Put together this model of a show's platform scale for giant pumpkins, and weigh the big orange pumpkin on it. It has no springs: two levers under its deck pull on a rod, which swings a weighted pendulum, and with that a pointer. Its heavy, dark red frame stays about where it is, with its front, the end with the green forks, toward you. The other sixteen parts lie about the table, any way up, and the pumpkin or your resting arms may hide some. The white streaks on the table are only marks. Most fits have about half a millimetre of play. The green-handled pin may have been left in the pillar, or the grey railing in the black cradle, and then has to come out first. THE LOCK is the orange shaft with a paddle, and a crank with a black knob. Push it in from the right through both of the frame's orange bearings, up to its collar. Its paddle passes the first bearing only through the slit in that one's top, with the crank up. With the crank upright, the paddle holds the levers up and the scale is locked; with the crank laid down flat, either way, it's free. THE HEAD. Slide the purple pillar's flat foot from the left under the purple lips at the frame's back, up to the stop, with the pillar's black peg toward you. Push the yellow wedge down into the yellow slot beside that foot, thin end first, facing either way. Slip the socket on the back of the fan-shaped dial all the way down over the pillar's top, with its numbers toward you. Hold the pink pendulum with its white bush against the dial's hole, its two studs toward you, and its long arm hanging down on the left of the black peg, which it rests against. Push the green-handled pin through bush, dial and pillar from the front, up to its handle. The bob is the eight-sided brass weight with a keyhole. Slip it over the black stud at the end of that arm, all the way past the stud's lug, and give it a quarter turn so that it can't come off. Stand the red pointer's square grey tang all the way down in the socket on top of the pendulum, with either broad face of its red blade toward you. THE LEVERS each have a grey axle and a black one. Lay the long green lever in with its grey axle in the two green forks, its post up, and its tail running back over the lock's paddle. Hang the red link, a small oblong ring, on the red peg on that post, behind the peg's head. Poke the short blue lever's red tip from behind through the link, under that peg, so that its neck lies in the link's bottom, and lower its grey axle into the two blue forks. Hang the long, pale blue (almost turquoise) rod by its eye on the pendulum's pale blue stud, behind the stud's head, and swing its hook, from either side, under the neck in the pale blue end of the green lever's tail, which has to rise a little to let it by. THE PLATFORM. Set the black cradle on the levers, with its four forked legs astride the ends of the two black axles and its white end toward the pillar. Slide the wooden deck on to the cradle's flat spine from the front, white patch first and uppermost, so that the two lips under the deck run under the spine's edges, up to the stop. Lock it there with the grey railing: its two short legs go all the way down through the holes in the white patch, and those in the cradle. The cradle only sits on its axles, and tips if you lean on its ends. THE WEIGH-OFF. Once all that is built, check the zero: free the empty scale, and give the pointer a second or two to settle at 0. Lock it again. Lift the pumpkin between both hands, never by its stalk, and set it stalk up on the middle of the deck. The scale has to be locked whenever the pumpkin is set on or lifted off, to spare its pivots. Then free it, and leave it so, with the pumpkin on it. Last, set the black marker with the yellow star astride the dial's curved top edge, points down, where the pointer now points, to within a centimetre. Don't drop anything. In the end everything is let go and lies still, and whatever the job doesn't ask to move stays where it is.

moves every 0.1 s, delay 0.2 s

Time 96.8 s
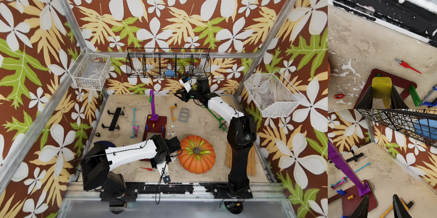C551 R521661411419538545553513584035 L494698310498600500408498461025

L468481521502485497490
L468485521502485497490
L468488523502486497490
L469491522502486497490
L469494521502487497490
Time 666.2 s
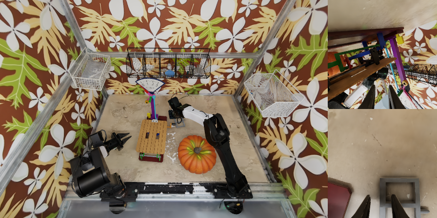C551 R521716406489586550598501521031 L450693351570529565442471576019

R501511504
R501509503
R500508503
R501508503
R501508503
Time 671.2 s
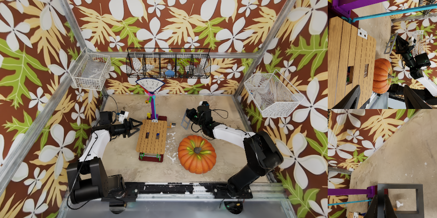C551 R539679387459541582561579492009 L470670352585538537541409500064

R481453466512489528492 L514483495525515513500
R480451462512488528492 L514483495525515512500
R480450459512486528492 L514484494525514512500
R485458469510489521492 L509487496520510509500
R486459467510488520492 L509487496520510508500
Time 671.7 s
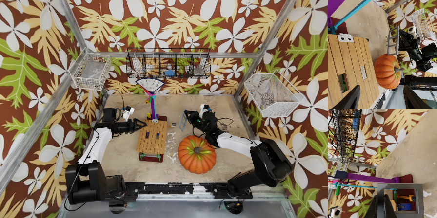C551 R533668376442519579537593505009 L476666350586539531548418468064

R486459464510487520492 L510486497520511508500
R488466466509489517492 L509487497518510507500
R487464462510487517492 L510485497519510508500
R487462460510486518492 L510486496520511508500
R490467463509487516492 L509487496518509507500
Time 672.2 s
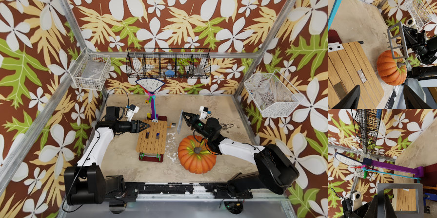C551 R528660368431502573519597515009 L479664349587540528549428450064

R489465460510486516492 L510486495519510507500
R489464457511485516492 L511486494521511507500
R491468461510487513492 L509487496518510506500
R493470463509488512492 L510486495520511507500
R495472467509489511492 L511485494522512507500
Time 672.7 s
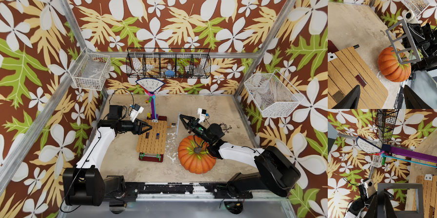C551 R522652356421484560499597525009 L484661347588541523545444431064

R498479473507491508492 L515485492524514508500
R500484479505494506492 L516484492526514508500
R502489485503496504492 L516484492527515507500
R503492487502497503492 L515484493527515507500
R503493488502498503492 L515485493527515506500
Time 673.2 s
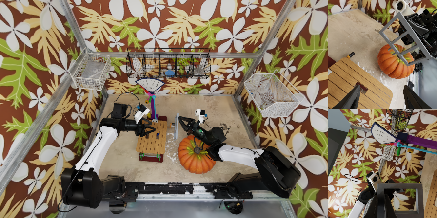C551 R520646351419475553490595530009 L489658344588543518535465413064

R503493488502498503492 L516486493527515506500
R502493490502498503492 L517488493526515506500
R501495494 L517488494527515506500
R501498498 L517488496528515505500
L517490497527515505500
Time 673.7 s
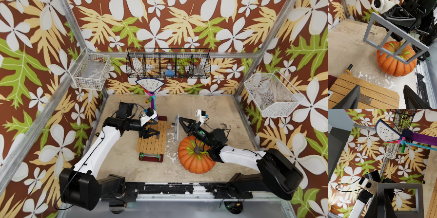C551 R521644348418472550487594531009 L496656341589545512517492402064

L519492499527514504500
L520493501526513503500
L520496503522510502500
L518498506517507502500
L513498507513504501500
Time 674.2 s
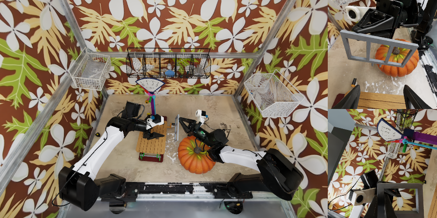C551 R521644347418472550487594531009 L503655338588546507499518402064

L511499508509502500500
L510499508507501500500
L511501507505500500500
L511502506504500500500
L510502506504499500500
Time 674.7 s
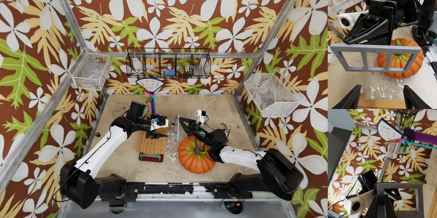C551 R521644347418472550487594531009 L508655338588546507494526404064

L510504506
L508505505
L505505505
L503503505
L502502504
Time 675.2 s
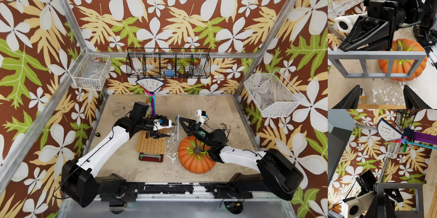C551 R521644347418472550487594531009 L511656339588546508494528404064

L502502504
L502502503
L502502502
L501502501
hold
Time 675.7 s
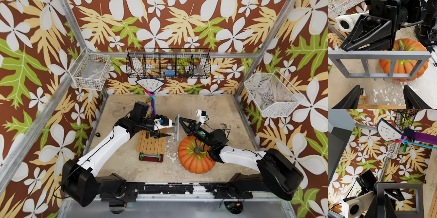C551 R521644347418472550487594531009 L511656340588546509494529404064

hold
hold
hold
L506500501
L511500502
L511499503
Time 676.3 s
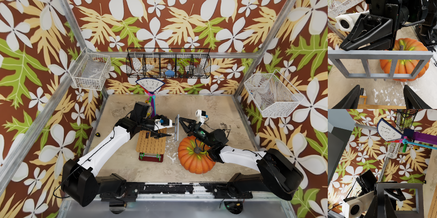C551 R521644347418472550487594531009 L511656340588546509495529405064

L510498504
L508496505
L508496504
L509497504502500498500
L509498504
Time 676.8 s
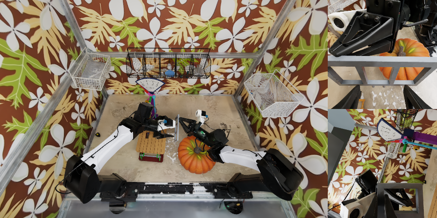C551 R521644347418472550487594531009 L515658340588547508494528404064

L509499503
L506500502
L503499502
L501499502
hold
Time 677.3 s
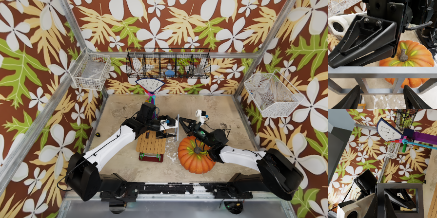C551 R520644347418472550487594531009 L518658341588546508494529404064

hold
L500499501501500500460
L500499500501500500460
L500499500500500500460
L500499500500500500460
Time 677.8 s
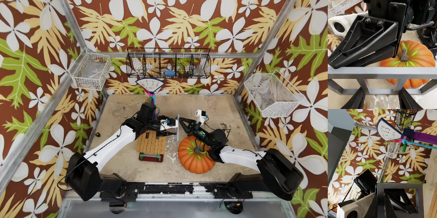C551 R520644347418472550487594531009 L518658341588546509494529405048

L500499500500500500460
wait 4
R500500500500500500515
R500500500500500500515
R500500500500500500513
hold
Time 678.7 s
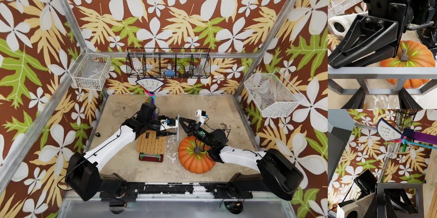C551 R520644347418472550487594531022 L518658341588546509494529405048

hold
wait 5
R510504495500501500512 L494498501500498500490
R521507490500501500512 L489496503500496499490
R526511488500501500506 L486496504499491498490
R526510490 L485495503499486496490
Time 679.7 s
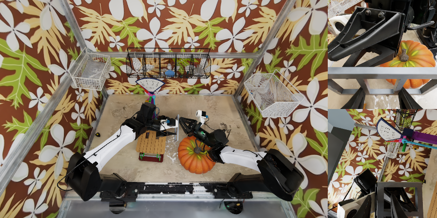C551 R523646346418473550487594530034 L518659341588546509495529404048

R516509494503498498500 L484496504499481495490
R509508497506496496500 L484495509500476493490
R505508502511493492500 L484494515500474492490
R503512505514492488500 L484494519500472492490
R500518509516490484500 L485494521500472491490
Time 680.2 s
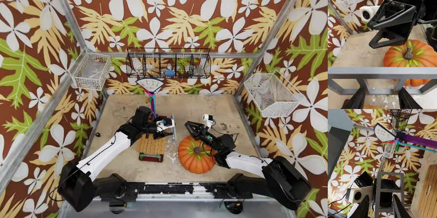C551 R531650345417474550491594534034 L512659342586544526516525405048

R497516509519489483500 L484494521501471491490
R495513510522488483500 L483495522501471491490
R495513511523487483500 L482494523501470491490
R495514512523487483500 L481494524502470490490
R496517513522488482500 L480495525502470490490
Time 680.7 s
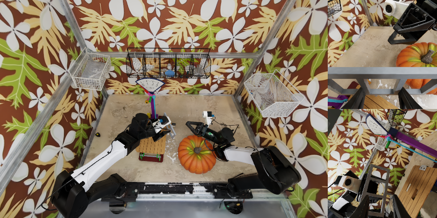C551 R532659351409485538506588548034 L507661347576541551547520414048

R496521513521488482500 L479496525502469490490
R497525514519488481500 L479495526502469490490
R498528516518489481500 L478496526502469490490
R499530517517489481500 L477499527502469490490
R499531517516489481500 L477504528501469491490
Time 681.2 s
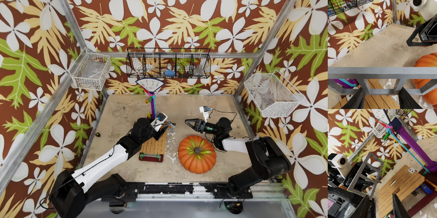C551 R532664357403497524515569571034 L502663354558537573574514434048

R499533516515490481500 L478506527501469491490
R500534515514490481500 L477505526501469491490
R501535515513490481500 L477503525502469491490
R502536515513490481500 L477501524502470491490
R503537514513490481500 L479498524503471490490
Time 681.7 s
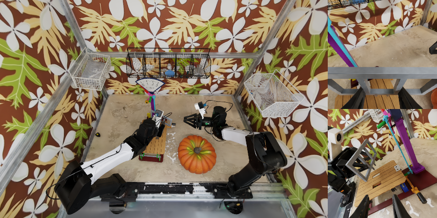C551 R531670365402514515520547586034 L496668362532538587592508462048

R502538512513490481500 L479494526505475491490
R502538512513490480500 L479492527506479491490
R503537513513491480500 L478498530506486493490
R503536512513491480500 L477503532506490495490
R503530506508493485500 L483500525506494496490
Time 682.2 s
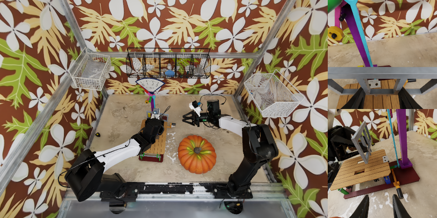C551 R531679373406532509517523596034 L490674370511539591599503486048

R504529507507494485500 L492504517506498496490
R503527508507494486500 L497507511506500497490
R502522508506495488500 L498509507505500498490
R501520506505495489500 L496513504503500499490
R500518503503496491500 L496510503503500499490
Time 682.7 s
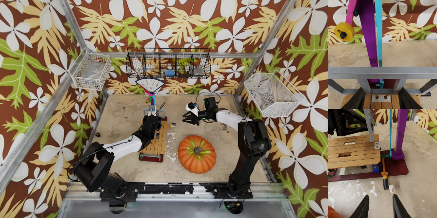C551 R533686378412546510513505599034 L487679377508537593600500492048

R499516503502496493500 L496507502504500499490
R499514501499497495500 L496507502503499500490
R499512500498498497500 L496507501503499500490
R498509499497499498500 L496506501503499500490
R498508499497499498500 L495508500
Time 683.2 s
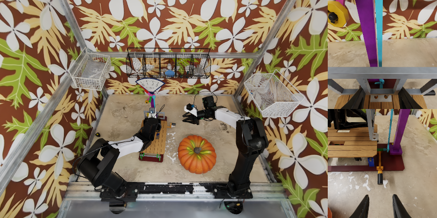C551 R534689379415552510510498599034 L487683378509536593600499491048

R498508499496499499500 L495508500
R497508498496499499500 L495507500
R498507498496499499500 L495504500
R498504498 L495501500
L495500500
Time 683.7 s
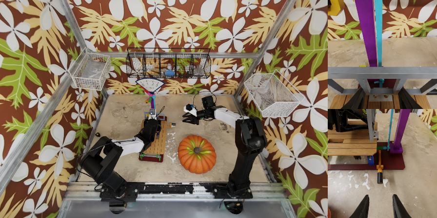C551 R533691379416553508509500600034 L487686378509536593600499491048

L495501500
L495501500
L496500501
L497499501
hold
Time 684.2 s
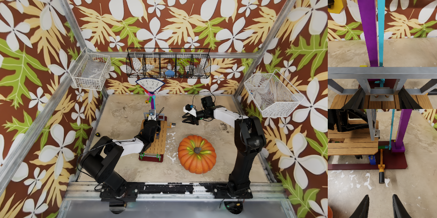C551 R533691379416554507509501600034 L486686378509534594600499491048

hold
hold
hold
L501502499
L503502498
L503503498
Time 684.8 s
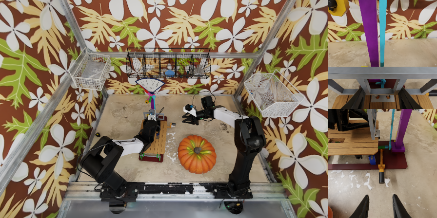C551 R533691379416554507509501600034 L486685378508534594600499492048

L503503499500500501490
L504502499
L505502498
L505500498
L505499498
